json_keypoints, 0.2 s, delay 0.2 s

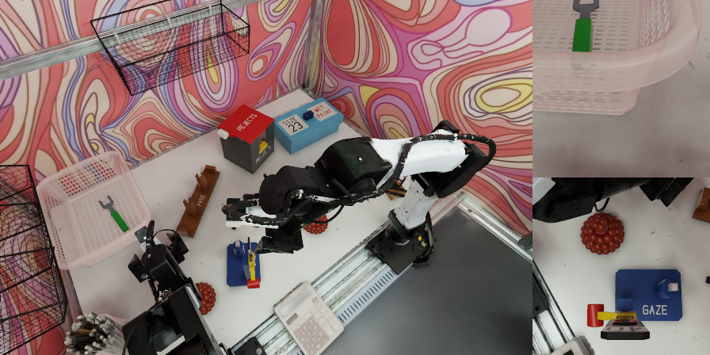R 143 105 289, 30 50 -81, 85 -53 -1, 52. L 376 315 68, 90 9 -43, 8 -100 -4, 93. Camera -49 218 805, 48 -33 -81, -59 -81 -1
{"right": {"points": [106.5, 44.4, 386.6, 112.3, 123.6, 289.7, 173.5, 85.9, 289.2]}, "left": {"points": [268.1, 304.4, 120.2, 380.3, 259.0, 65.8, 371.1, 371.7, 70.7]}}

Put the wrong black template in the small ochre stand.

{"right": {"points": [116.0, 62.4, 353.2, 122.2, 141.4, 256.3, 183.1, 103.6, 255.8]}}
